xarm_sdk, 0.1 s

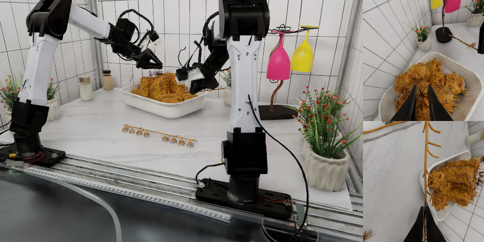R 401 -65 124, 20 58 -79, 57 59 58, 3. L 514 119 186, 49 -73 -48, -87 -41 -26, 19. Camera -503 -342 385, 87 31 -37, 34 -94 -1
right.set_servo_cartesian([400.5, -64.6, 123.8, 143.9, -12.0, 144.8])
right.set_gripper_position(30)
left.set_servo_cartesian([514.1, 118.7, 186.4, -151.3, -56.6, -89.5])
left.set_gripper_position(173)

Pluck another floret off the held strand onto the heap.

right.set_servo_cartesian([400.6, -64.6, 123.8, 143.9, -11.9, 144.7])
right.set_gripper_position(0)
left.set_servo_cartesian([528.9, 138.9, 182.1, -151.3, -56.6, -87.9])
left.set_gripper_position(0)
